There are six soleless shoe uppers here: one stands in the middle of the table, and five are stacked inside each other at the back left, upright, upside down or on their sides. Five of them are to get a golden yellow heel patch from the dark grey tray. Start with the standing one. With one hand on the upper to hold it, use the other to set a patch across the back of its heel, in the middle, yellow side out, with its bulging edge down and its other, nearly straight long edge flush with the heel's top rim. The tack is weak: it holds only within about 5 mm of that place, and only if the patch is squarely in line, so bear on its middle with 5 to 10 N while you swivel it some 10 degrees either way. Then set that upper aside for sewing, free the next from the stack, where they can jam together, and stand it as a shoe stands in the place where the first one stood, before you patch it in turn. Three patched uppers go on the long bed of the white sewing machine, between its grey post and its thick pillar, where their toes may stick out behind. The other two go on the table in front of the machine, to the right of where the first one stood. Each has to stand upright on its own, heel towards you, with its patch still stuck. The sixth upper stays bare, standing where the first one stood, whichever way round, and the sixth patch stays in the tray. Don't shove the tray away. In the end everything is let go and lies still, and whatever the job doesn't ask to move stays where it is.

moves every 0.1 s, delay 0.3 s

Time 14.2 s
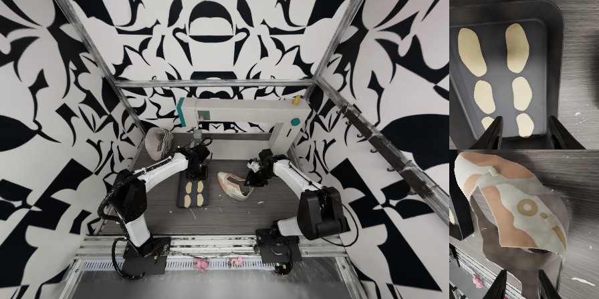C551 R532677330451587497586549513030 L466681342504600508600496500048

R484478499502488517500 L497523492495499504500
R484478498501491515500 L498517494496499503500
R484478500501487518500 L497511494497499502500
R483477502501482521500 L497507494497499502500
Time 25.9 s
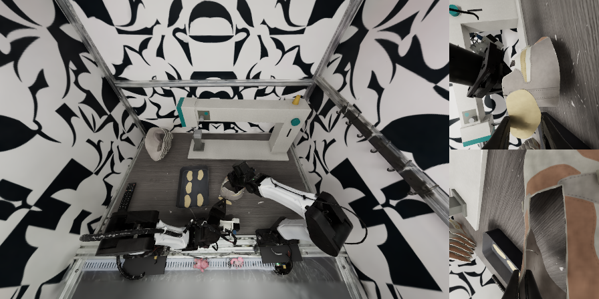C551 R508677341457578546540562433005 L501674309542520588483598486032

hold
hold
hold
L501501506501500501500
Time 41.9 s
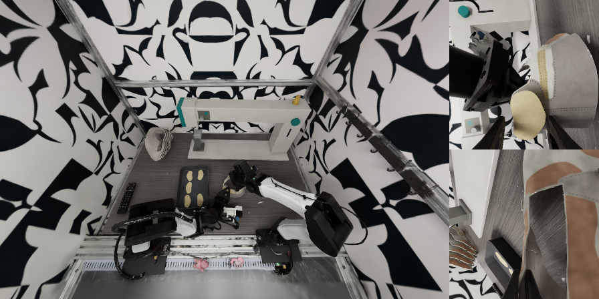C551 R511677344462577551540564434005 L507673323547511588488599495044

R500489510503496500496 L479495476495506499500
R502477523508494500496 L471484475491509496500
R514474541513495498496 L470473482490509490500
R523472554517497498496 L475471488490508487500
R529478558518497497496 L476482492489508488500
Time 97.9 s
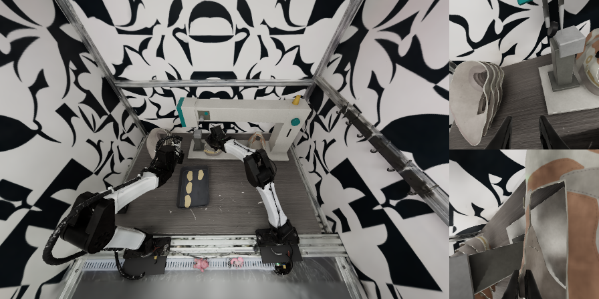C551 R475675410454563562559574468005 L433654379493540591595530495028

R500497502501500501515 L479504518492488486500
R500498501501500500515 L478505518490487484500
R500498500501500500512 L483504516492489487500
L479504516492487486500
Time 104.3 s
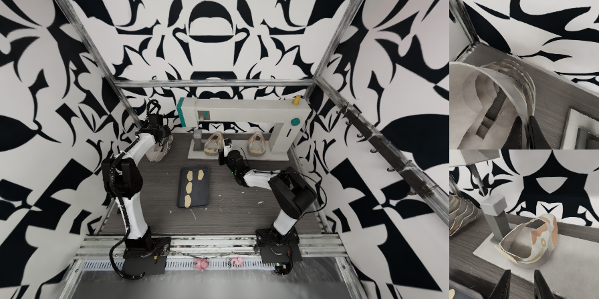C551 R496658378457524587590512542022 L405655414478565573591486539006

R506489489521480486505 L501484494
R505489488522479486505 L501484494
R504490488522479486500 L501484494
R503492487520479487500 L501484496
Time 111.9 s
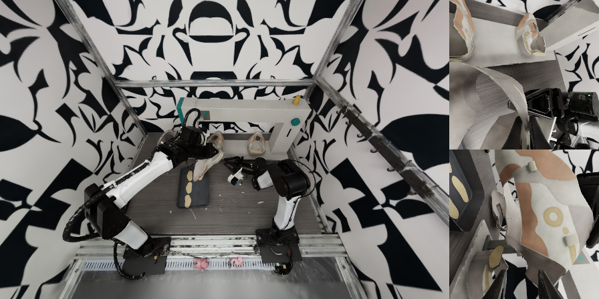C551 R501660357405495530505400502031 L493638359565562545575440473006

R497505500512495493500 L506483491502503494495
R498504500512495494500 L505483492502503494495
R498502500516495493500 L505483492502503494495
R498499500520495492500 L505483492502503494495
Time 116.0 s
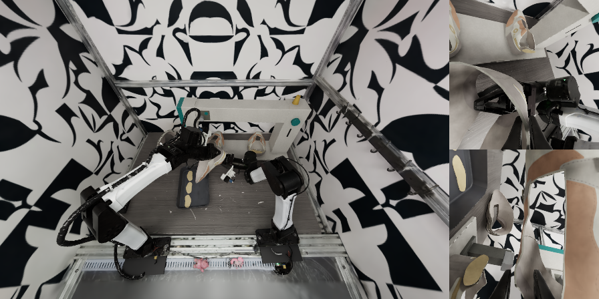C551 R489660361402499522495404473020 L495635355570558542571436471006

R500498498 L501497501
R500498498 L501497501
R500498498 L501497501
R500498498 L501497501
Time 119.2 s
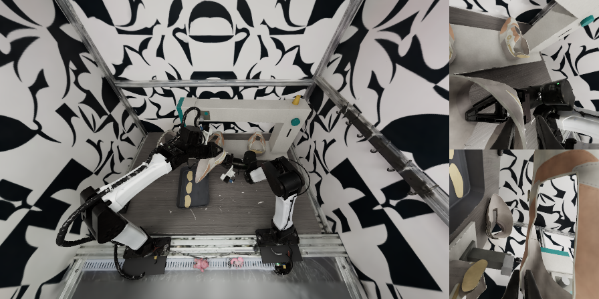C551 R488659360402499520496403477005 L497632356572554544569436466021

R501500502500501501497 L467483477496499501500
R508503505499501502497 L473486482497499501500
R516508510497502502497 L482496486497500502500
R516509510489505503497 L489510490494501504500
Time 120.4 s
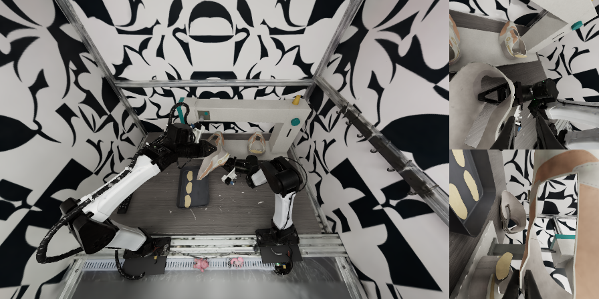C551 R493666361405502530498400501005 L490625352573553544568435466021

R507496498469511508497
R507496497469512508497 L500498499
R507496497469512508497 L500496500
R507496497469512508497 L500496500
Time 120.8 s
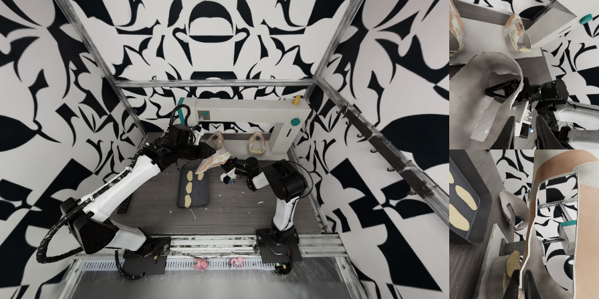C551 R493665359407504537506404526005 L489628350571557542570436469021

R508498497469512508497 L500496500
R508500496469512508497 L500497500
R508500495469511508497 L500498501
R508500495469511508497
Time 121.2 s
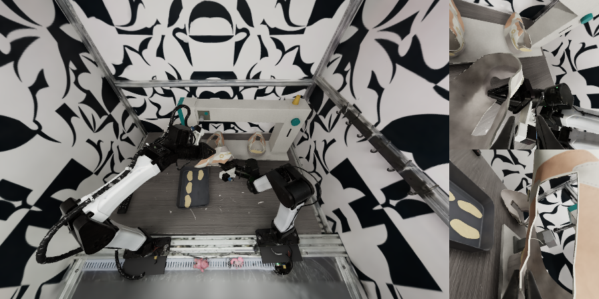C551 R494665357410510543514414549005 L488627350571557542570436469021

R508499495469512508497
R507500494469512508497
R507501493469512508497
R508501493469511508497
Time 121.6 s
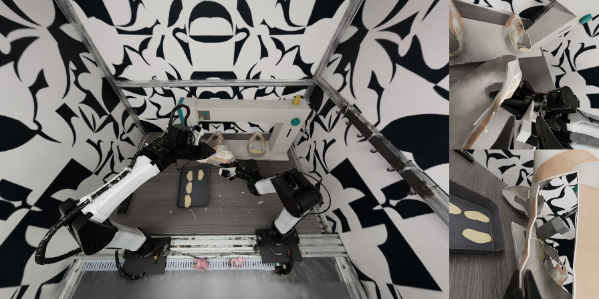C551 R495665355413517547524431569005 L488627350571556542570435469021

R509502492469512508497
R508500492470512508497
R507499492470512508497
R507497494472513509497
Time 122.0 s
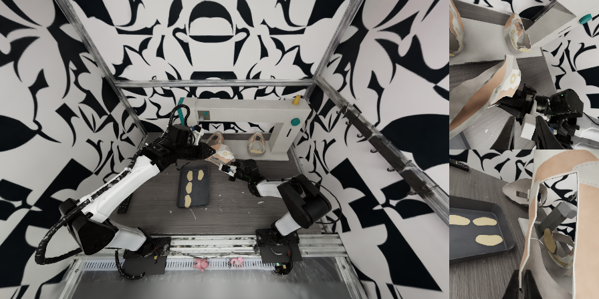C551 R496666353416525549534454582005 L488627350571556542570435469021

R507495496473514510497
R506492497475515511497 L499502500499499501500
R506490498476516511497 L498505499498499502500
R506488499479517511497 L491519497494498507500
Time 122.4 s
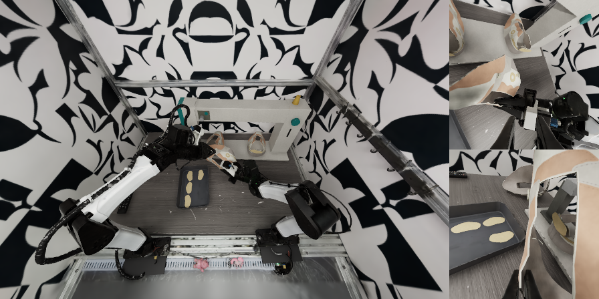C551 R497667350420534550545479587005 L488627350571556542570435469021

R506487500482517511497 L484532496490497513500
R506487502486515510497 L482537496489497515500
R506487502486517511497 L479546498486496519508
R507488500485519511497 L478551499484496522508
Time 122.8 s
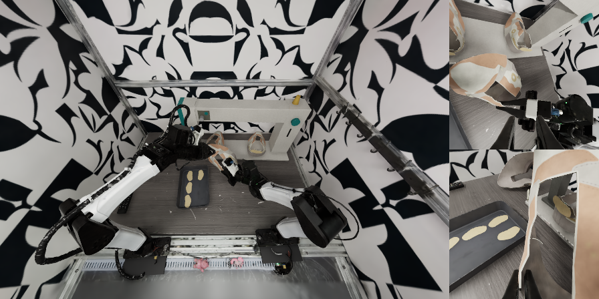C551 R498668347424540551557502582004 L488628350570558541571436469021

R506488500489516510497 L482542500487497518505
R508489500488518510497 L480543498486497520505
R510493500487520510497 L477544497485497521505
R509494499489517509497 L481536498488497518500
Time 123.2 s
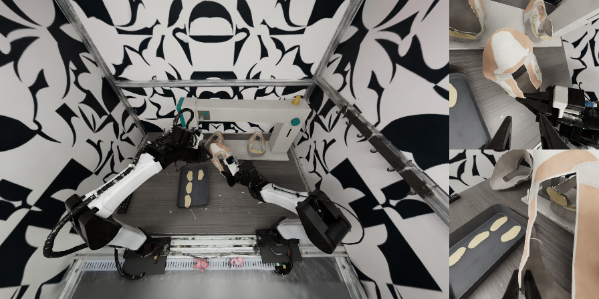C551 R498667346428542555566518573004 L483638349560572536580445478029

R510494498488518509497 L478542497487497520500
R511496497487520510497 L476546495485496521500
R510496498489517508497 L480537496488497518500
R510495498489518509497 L478541496486497519508
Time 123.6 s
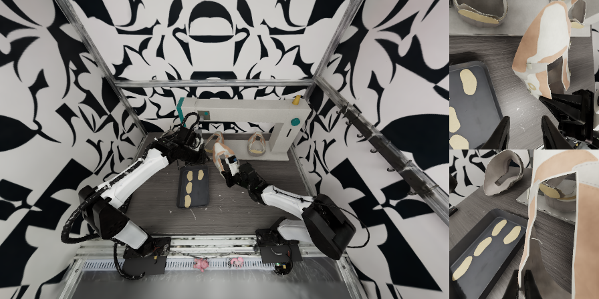C551 R499666345433544559573530561004 L478648350547583530588456484033

R511496498487521510497 L476543495485497521508
R509494499490517509497 L479535496488497518505
R510492499489519510497 L477541495486497520505
R511491500488521510497 L474543494485497522500
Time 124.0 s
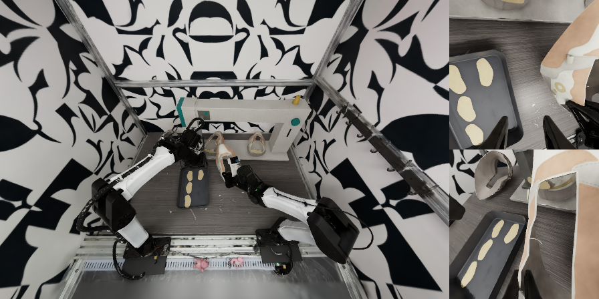C551 R500667343438548562579540547004 L474657350533592522594468490039

R508488500491518509497 L478535495487497518500
R507485501491519510497 L479540496488497518500
R507484502490521511497 L481542498489497517500
R506483503493518510497 L485535499491497514500
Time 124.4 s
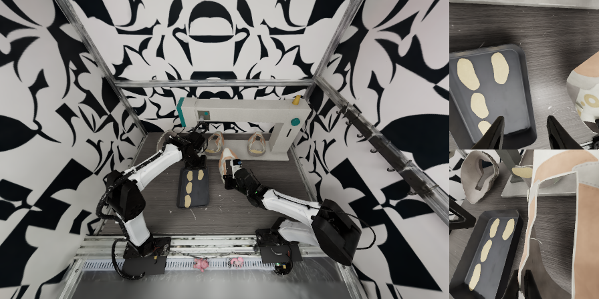C551 R501670340445554564582549529004 L470667351519597514598482494045

R507484502492518510497 L486540495491498512500
R509485502492519511497 L487543491492498509500
R507485501492518510497 L488543490493498508500
R507484500491520511497 L489537490493498507500
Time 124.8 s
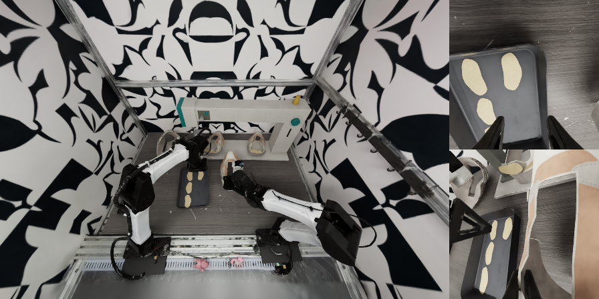C551 R502670338451558564582556513004 L468678353508599507600492496045

R507485499489522512497 L491526492494498507500
R508485498487524513497 L492516494495498506500
R509487497486525513497 L491513493495498506500
R508486498485526513497 L491513492495498506500
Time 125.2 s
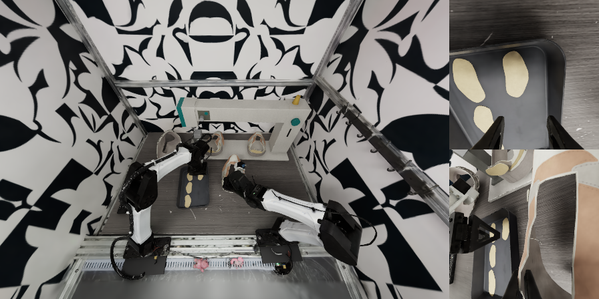C551 R502670336455563564579561495004 L466686351506600504600495497045

R507486499486526514497 L490513491495498506500
R504494502489523514497 L491512492495498506500
R502505504492519513497 L492508492495499504500
R503516505495514509497 L494505493496499503500
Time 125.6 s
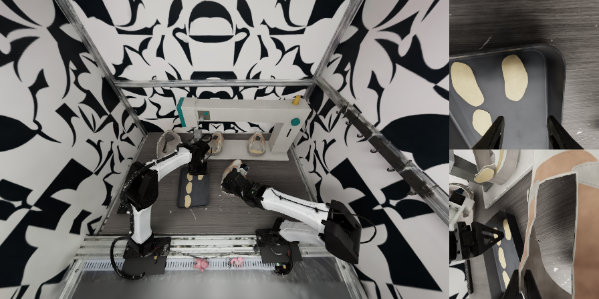C551 R502667334460567562569567472004 L467687352505600505600495497045

R504520505498511506497 L497501495
R504519505501508505497 L499500497
R503513506502506504497
R502507507503505504497
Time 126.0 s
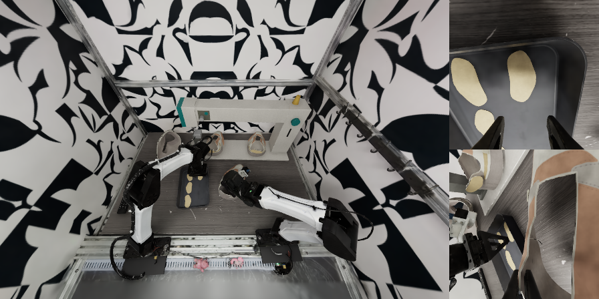C551 R502670333462570561558569456004 L465689351501600501600499498045

R502503507503505503497
R503500506503505503497
R504501506502505502497
R505503505502505501497
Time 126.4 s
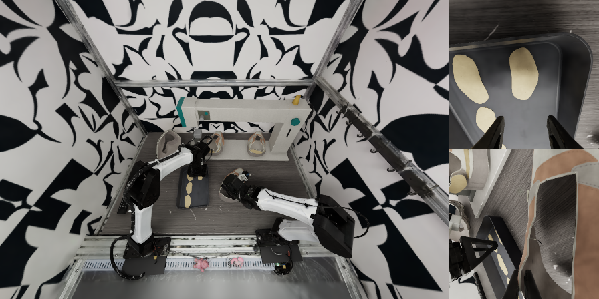C551 R502677333463571560557569454004 L464689350500600500600500499045

R506506504502505500497
R507507504501505500497
R507504504502505500497
R505500505502505501497
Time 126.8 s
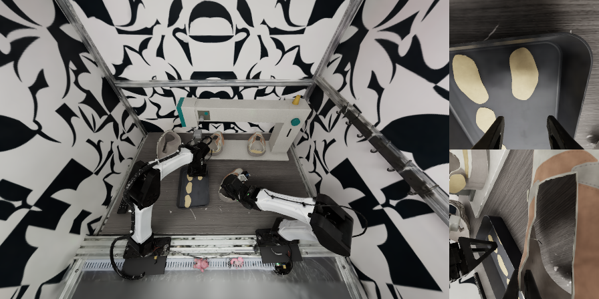C551 R502678333463571560556569454004 L464689350500600500600500499045

R505499505502505501497
R505499505502505501497
R506499505502505501497
R506498505502505501497
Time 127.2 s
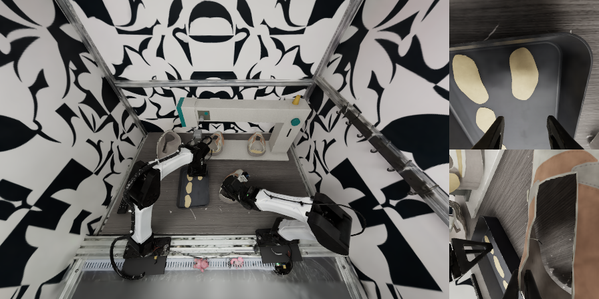C551 R502680333463571560557568454004 L464689350500600500600500499045

R505498504502504501497
R504499503502503500497
R504499502
R503499501
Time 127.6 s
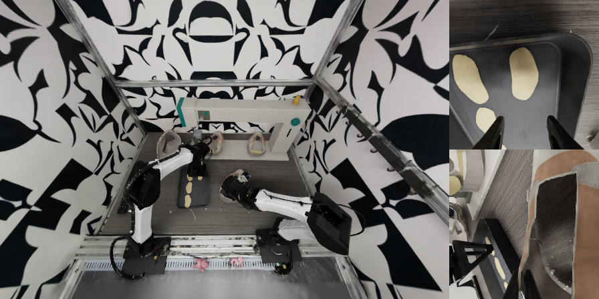C551 R503680333464571561555569453004 L464689350500600500600500499045

hold
hold
hold
hold
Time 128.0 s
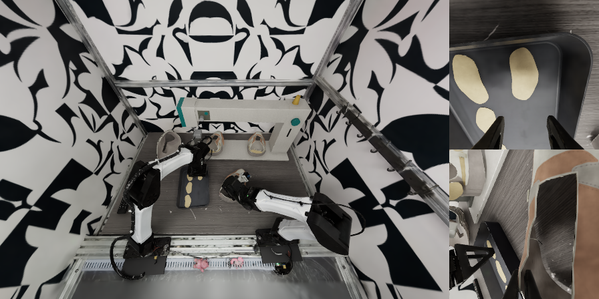C551 R503680334466570563554570453004 L464689350500600500600500499045

hold
hold
hold
hold
hold
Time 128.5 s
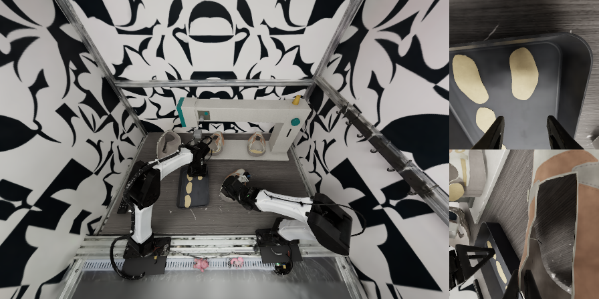C551 R504679334466569563554570453004 L464689350500600500600500499045

hold
hold
R499501501500500500514 L499504510501500500506
R499502502500500500514 L499508520501499500506
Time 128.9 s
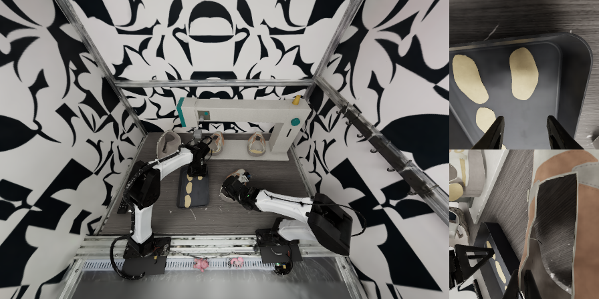C551 R504680334466570563554569453004 L464689350500600500600500499045

R499503501500500500511 L500511526
R499503501 L500511529
R498503500 L500510520503501499500
R499503501 L501510514503501498500
R499503501 L501511509503502498500
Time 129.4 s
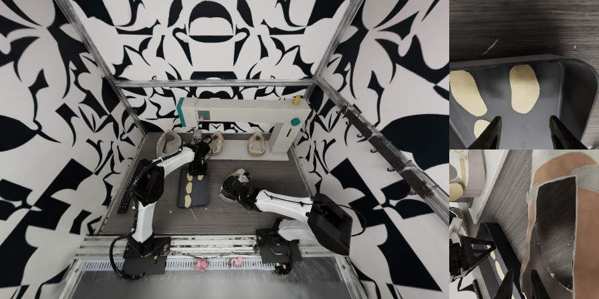C551 R504680334466570563554569453017 L464693354500600499600500500051

R499503501 L500515506
R499503501 L499518502500501500500
R500503501 L498519501
R502504502500502499500 L498513500
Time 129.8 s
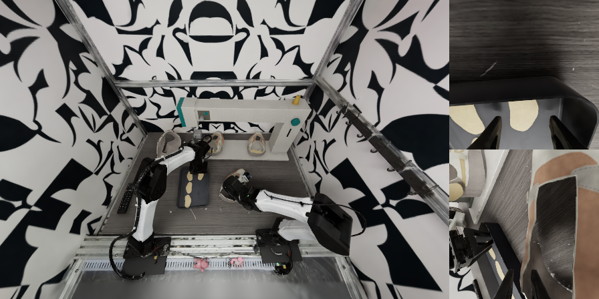C551 R504680334466570563554569453017 L465696358501600502600499500051

R504504503500503499500 L497511498499501501500
R506503504500505499500 L497511499
R507501506501507500500 L497511499
R506501505500506500500 L498511499499501501486
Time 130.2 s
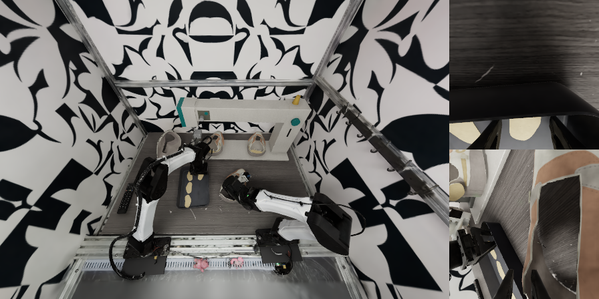C551 R503680334466569564554570453017 L465698358501600501600499500051

R505501504500505500500 L497511499498501501486
R503500503500504500500 L498511499498501501482
R503500503500503500500 L499511498498501500489
R502500502 L499511498498501500490
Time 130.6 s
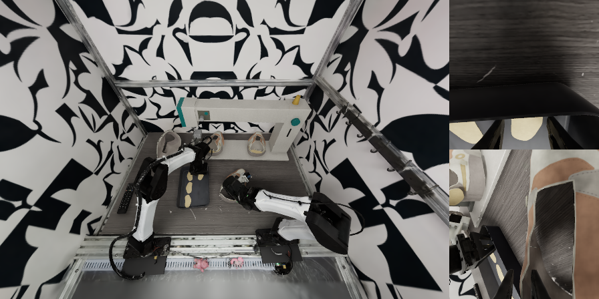C551 R504680335468569565553570452017 L464698358500600502600500500041

R502500502 L499510498498501500491
R502500502 L499510498498500501492
L499510498498500501492
L499511498
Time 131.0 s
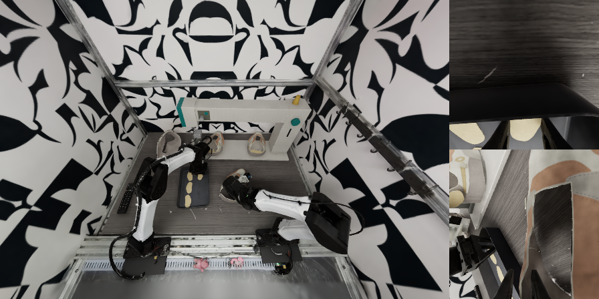C551 R505680335469569565552570451017 L464698359501600502600499500032

R500499501500501500484 L498510496
R500499500500500500484 L497510494497500501490
R500499500500500500495 L495498493497501503490
L493485493498502504490
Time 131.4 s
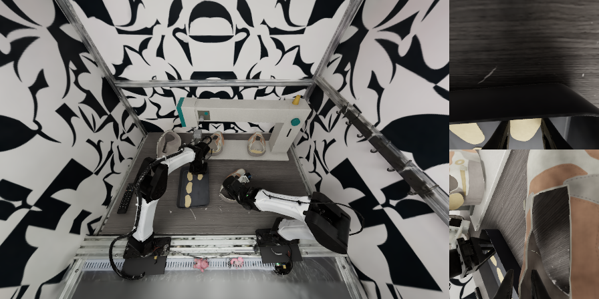C551 R505680336470569566551570450011 L464698359501600502600499500032

L493470495502506506490
L493456498507509508490
L494449503510510508490
R500500499 L501441504516514507490
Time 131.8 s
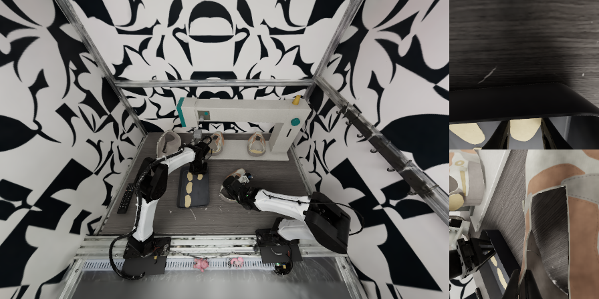C551 R505680336470569566551570450005 L464698358500600501600500499032

R500501498499499499496 L507435504522518505490
R499501496495497500496 L511441497524521505490
R499500494492496501496 L511451491523522505490
R499498497485494506496 L511462490522522506490
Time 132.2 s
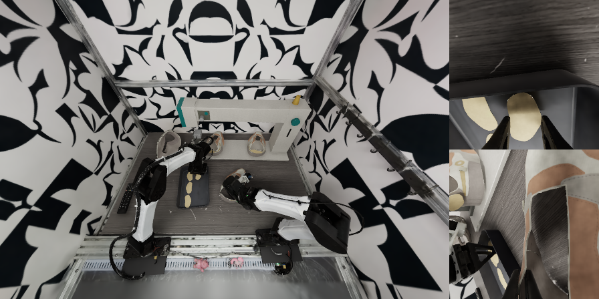C551 R505680336470569566551570450005 L462693357493600505599508489032

R499497498480492509496 L511466490522522506490
R503494507480494511496 L511465491523522506490
R504492513482496512496 L513462492524522505490
R498494507488495509496 L514460494524522504490
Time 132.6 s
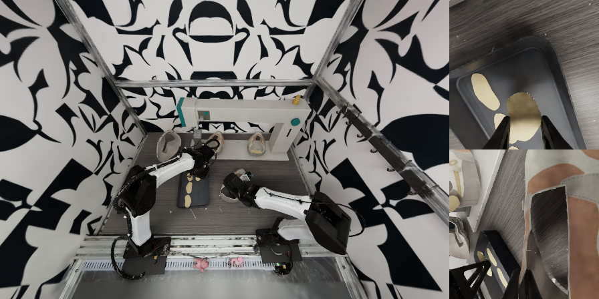C551 R506680337469573560549567444005 L465686350490597521593517468032

R492498499492494506496 L514460494524521503490
R489501491495493504496 L513461493524521503490
R489500492497494503496 L514462491524521503490
R490497495499495503496 L515462491524521503490
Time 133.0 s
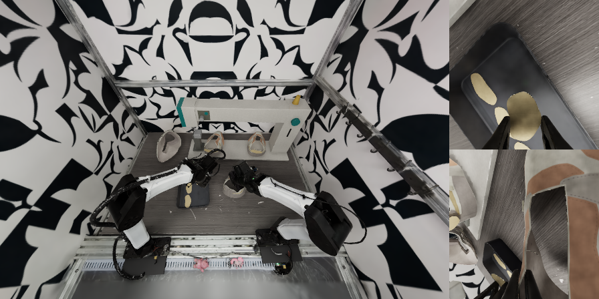C551 R511678343464578551541562433005 L468684342491592537581529449032

R490497497500495503496 L516461491524521502490
R491496498500496503496 L516461491523521502490
R493497499500497502496 L516461491523520501490
R495497500 L517461491523520501490
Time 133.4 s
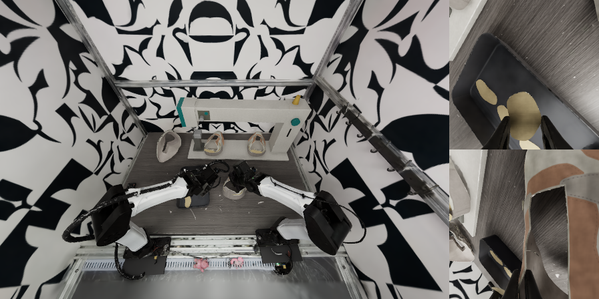C551 R510679342462580547542560432005 L471681335496586552564542436032

R497498501 L517462490524520501490
L519462491524519501490
L520461492525518500490
R500499502 L523461493526516500490
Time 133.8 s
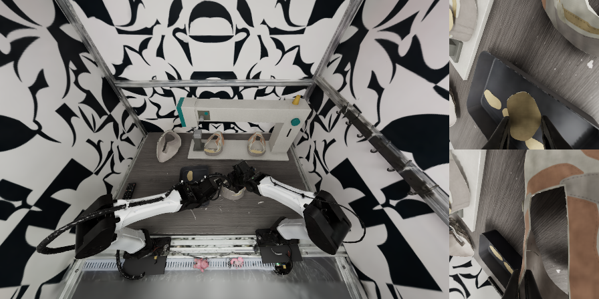C551 R508678341459579545544560433005 L475678328505577563544555429032

R500499502 L525461493526515499490
R500499502 L528461494527514498490
L529461495527513497490
L531462496528511497490
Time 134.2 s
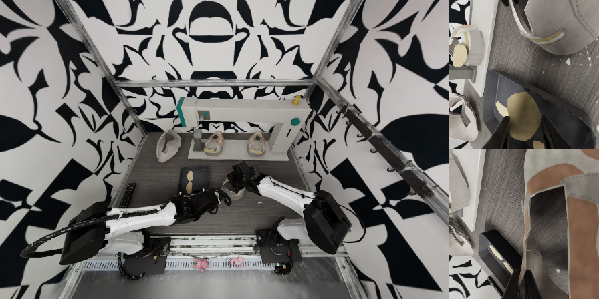C551 R508678341459579545544560433005 L479677322515567573523569432032

L533463496528510496490
L533467496528509497490
L532469495527509497490
L524467499521505494490
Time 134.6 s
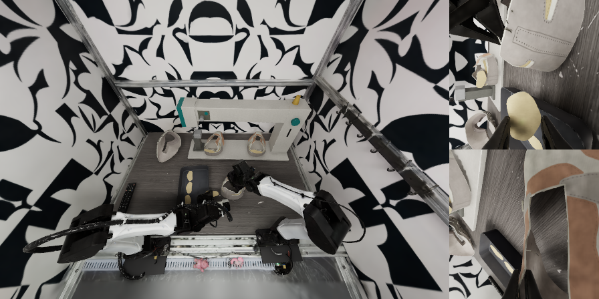C551 R508678341458579545543561434005 L487675318526552581507583445032

L524465498519505493490
L523465498518505493490
L521469496516505494490
L516476496513504496490
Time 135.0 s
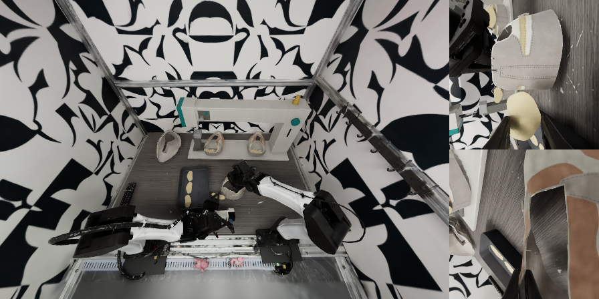C551 R508678341458579545543561434005 L494675315534537586495592462032

L512477497511502496490
L510479497509502496490
L509482497508501497490
L508483497507501497490
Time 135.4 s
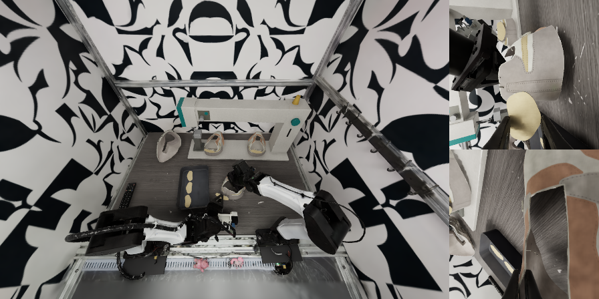C551 R508678341458579545543561434005 L499675314539528588488596474032

L509484497507501497490
L508483497506501496490
L507482498505501495490
L505479499504500494490
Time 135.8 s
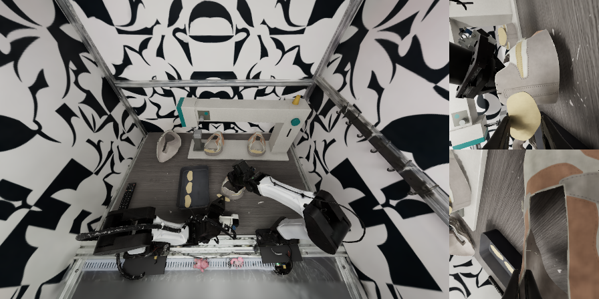C551 R508678341458579545543561434005 L500676313541525588482596481032

L505479500503500493490
L505479500503499493490
L505480499502499492490
L504481499502499493490
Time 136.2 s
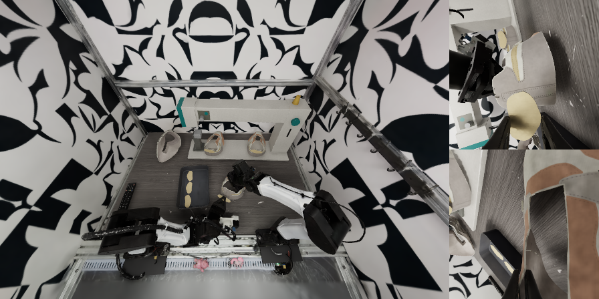C551 R508678341458579545543561434005 L501677312541524588478596484032

L504484500501499494490
L503485501501499494490
L503488501501499495490
L503492501500500497490
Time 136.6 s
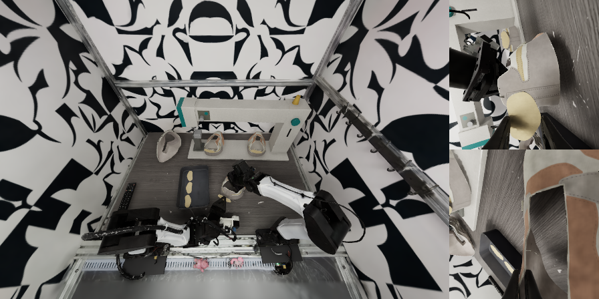C551 R508678341458579545543561434005 L501675312542522588480597485032

L502497500
hold
hold
L500503500
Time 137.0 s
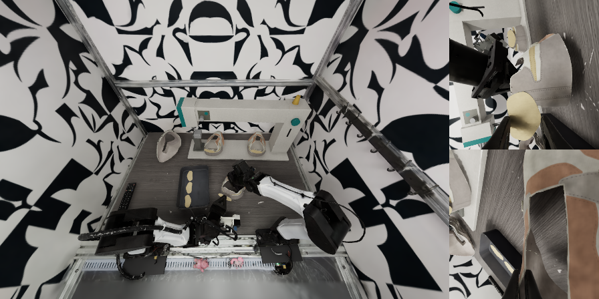C551 R508678341458579545543561434005 L502672312542519589484598486032

L500504500
L500503500
L500503500
L500502500
